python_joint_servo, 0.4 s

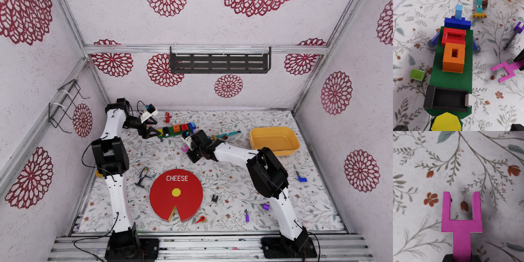R joints 41 130 95 -17 -2 -1, 423 82 40, 44 43 -79, 70 -71 0, 13. L joints 10 141 132 -74 54 72, 513 257 135, 21 -78 -58, -93 -34 11, 81. Camera -129 61 885, 64 -1 -77, -1 -100 0
right.servo_j([0.717, 2.263, 1.656, -0.304, -0.037, -0.026])
right.gripper.move(0.013)
left.servo_j([0.171, 2.462, 2.300, -1.286, 0.935, 1.265])
left.gripper.move(0.081)

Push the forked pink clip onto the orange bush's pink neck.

right.gripper.move(0.000)
left.servo_j([0.174, 2.521, 2.207, -1.118, 1.036, 1.369])
left.gripper.move(0.082)
